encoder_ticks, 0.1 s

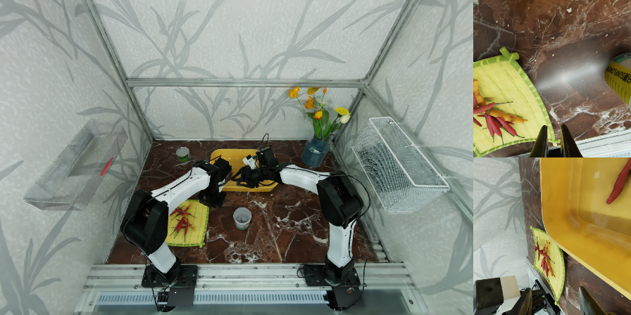R joints 32 115 78 -10 -44 50, 354 55 130, 5 85 -52, 2 -52 -85, 43. L joints -31 95 72 -68 -1 -11, 241 151 111, -2 1 -100, -35 -94 0, 12. Camera -128 59 868, 64 -1 -76, 0 -100 0
2416,3352,2933,1934,1553,2622,43,1692,3126,2869,1277,2036,1919,12

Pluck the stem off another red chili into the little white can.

2439,3253,2772,2129,1497,2733,44,1755,3090,2844,1279,2034,2080,11
